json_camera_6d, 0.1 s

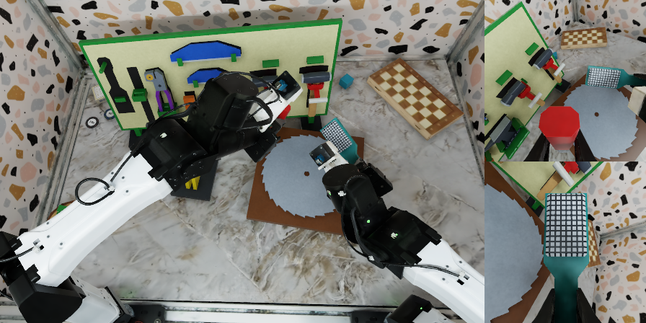R 232 10 713, 22 -53 82, 63 -56 -53, 21. L 60 -78 644, 60 -27 75, 61 76 -22, 23. Camera 860, -6 -44 -90
{"right": {"position": [0.232, 0.010, 0.713], "rotation": [-0.740, -0.639, -0.210, 0.634, -0.558, -0.535], "gripper": 0.021}, "left": {"position": [0.060, -0.078, 0.644], "rotation": [0.508, -0.590, -0.627, 0.613, 0.759, -0.217], "gripper": 0.023}}

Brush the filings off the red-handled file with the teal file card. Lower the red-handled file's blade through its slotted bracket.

{"right": {"position": [0.191, -0.042, 0.672], "rotation": [-0.943, -0.324, -0.070, 0.249, -0.551, -0.797], "gripper": 0.000}, "left": {"position": [0.054, -0.111, 0.603], "rotation": [0.161, -0.722, -0.673, 0.781, 0.510, -0.360], "gripper": 0.000}}
